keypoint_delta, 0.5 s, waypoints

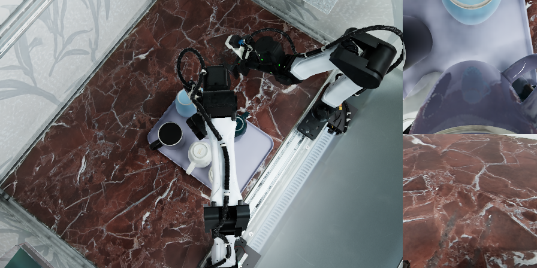R 88 974 485, -75 47 46, 47 -9 88, 94. L 16 866 217, -9 99 9, 80 2 60, 84. Camera 1040, -1 98 20, 100 1 0

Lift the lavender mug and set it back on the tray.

R500500500 L491545518485496502510500523
